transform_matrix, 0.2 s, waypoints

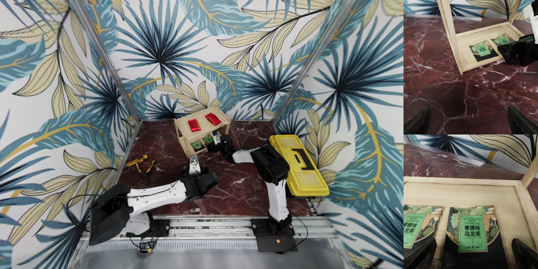R 498 -27 41, 74 49 -46, 54 -84 -1, 93. L 261 87 134, 84 12 -53, 13 -99 -1, 92. Camera -37 59 797, 62 -2 -78, -1 -100 2
right matrix: 0.388 0.543 0.744 0.498 0.244 -0.840 0.485 -0.027 0.889 -0.007 -0.458 0.041; gripper: 0.093
left matrix: 0.531 0.130 0.837 0.261 0.061 -0.991 0.116 0.087 0.845 -0.010 -0.535 0.134; gripper: 0.092

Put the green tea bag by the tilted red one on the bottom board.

right matrix: 0.398 0.538 0.743 0.494 0.250 -0.843 0.476 -0.032 0.882 -0.004 -0.470 0.039
left matrix: 0.531 0.130 0.837 0.260 0.061 -0.991 0.116 0.088 0.845 -0.010 -0.535 0.134; gripper: 0.093
